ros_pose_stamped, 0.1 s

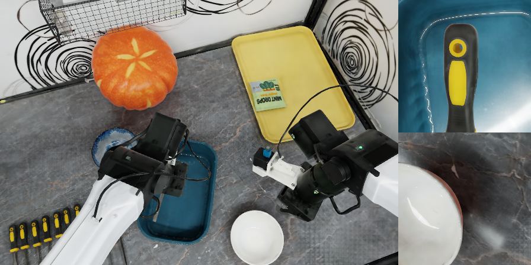R 220 -213 121, -1 31 -95, 55 -79 -26, 26. L 359 5 112, 25 -15 -96, -52 -85 0, 5. Camera 148 -3 754, 41 -13 -90, -31 -95 0
right_pose: {position: {x: 0.2203, y: -0.2128, z: 0.1210}, orientation: {x: -0.945, y: -0.287, z: -0.039, w: 0.150}}
right_gripper: {position: 0.0256}
left_pose: {position: {x: 0.3590, y: 0.0048, z: 0.1115}, orientation: {x: 0.952, y: -0.269, z: 0.140, w: 0.039}}
left_gripper: {position: 0.0049}

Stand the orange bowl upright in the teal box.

right_pose: {position: {x: 0.2203, y: -0.2128, z: 0.1211}, orientation: {x: -0.945, y: -0.287, z: -0.040, w: 0.150}}
right_gripper: {position: 0.0265}
left_pose: {position: {x: 0.3597, y: 0.0069, z: 0.1122}, orientation: {x: 0.953, y: -0.267, z: 0.140, w: 0.038}}
left_gripper: {position: 0.0000}
